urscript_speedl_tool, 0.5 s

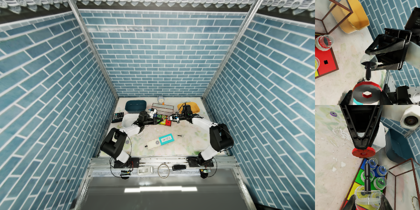R 114 738 441, -91 41 12, -11 -50 86, 30. L 38 726 417, 92 27 27, 36 -84 -41, 33. Camera 891, 1 77 63, 100 -1 0

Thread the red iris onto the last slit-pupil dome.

speedl(in_tool([0.000, 0.000, 0.000, 0.00, 0.00, 0.00]), a=5) # right
rq_move(202) # right
speedl(in_tool([0.003, -0.002, 0.003, 0.00, 0.00, 0.00]), a=5) # left
rq_move(191) # left
